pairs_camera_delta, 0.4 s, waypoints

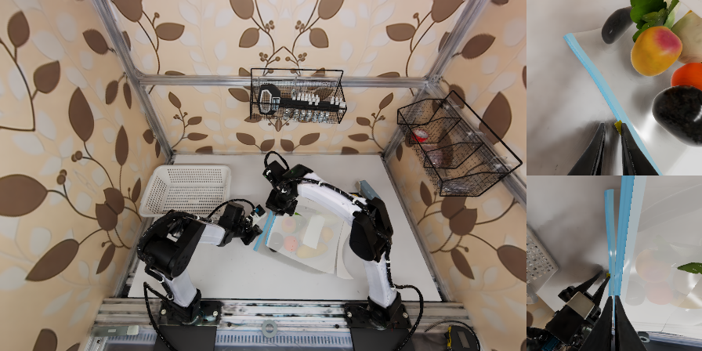R 48 141 872, -22 57 79, 90 42 -5, 3. L -21 223 939, 62 19 76, 56 57 -60, 20. Camera 889, 0 -63 -78

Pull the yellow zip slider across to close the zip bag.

R: position x=+1 y=-1 z=+1 rotation rx=+0.5 ry=+0.0 rz=-0.6 grip=-3 | L: position x=-14 y=+29 z=-24 rotation rx=-0.2 ry=-0.6 rz=-0.3 grip=-6
